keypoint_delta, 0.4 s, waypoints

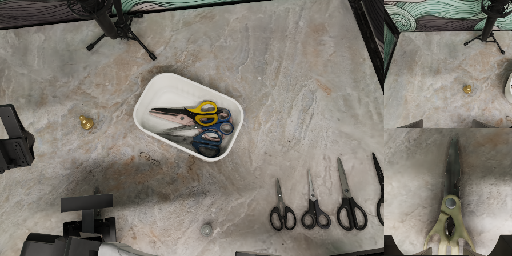R -210 715 -50, -25 96 15, 97 23 12, 46. L -320 519 154, -11 67 74, 99 1 14, 74. Camera 735, 0 94 33, 100 0 0

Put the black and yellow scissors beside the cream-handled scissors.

R503439510489492502478498502 L500500500
